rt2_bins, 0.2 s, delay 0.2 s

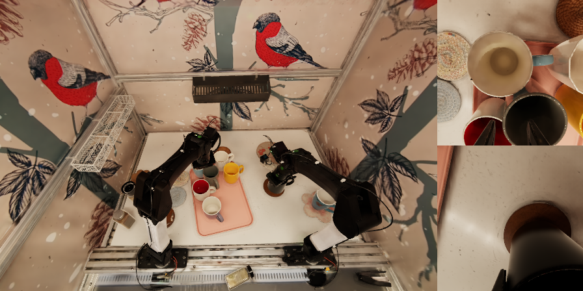R 290 -192 103, 11 12 -99, 53 -85 -4, 7. L 358 139 157, 23 6 -97, 28 -96 0, 30. Camera -124 59 873, 65 0 -76, -2 -100 -2

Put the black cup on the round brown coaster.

0 128 128 128 129 128 127 255 128 128 128 128 128 128 178
